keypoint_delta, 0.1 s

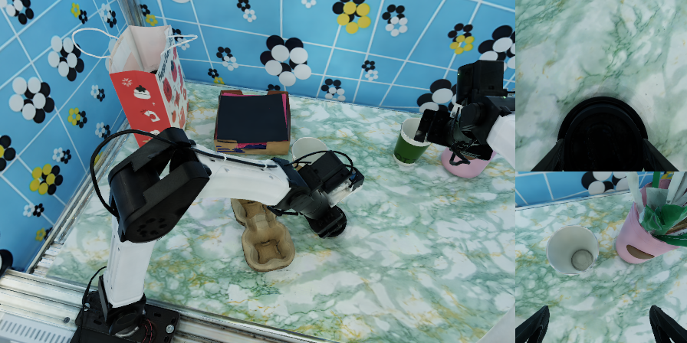R 407 544 498, 27 80 54, 91 -2 -42, 94. L 158 690 394, 46 86 24, 47 0 -88, 68. Camera 728, -1 80 60, 100 1 0

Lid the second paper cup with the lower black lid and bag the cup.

R500500500496500502504500498 L498432502503495508507496500
